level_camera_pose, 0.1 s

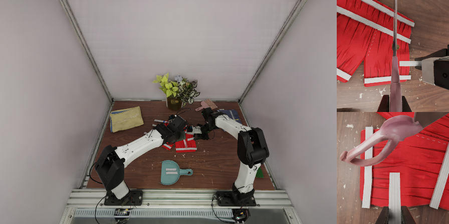R 180 821 439, -48 88 -6, -5 4 100, 12. L 68 723 401, 33 84 44, 92 -39 5, 9. Camera 895, 0 78 63, 100 0 0
R545705360452588494495504600012 L517681350533584544592461505009

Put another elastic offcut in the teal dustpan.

R540703353450587499499501600007 L509676346537584539591459502000
